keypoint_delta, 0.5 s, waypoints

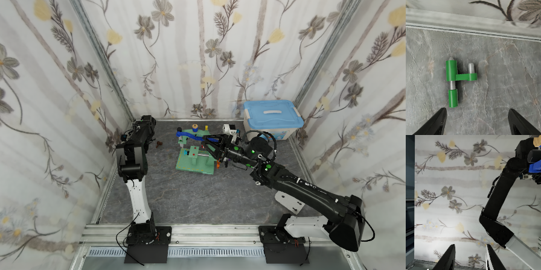R 11 489 369, -92 -13 37, -12 99 5, 34. L -380 816 564, -53 84 6, -6 -11 99, 68. Camera 897, 0 78 63, 100 0 0

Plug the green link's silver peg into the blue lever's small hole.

R500500500500504500501495500 L487519500499513470512494470
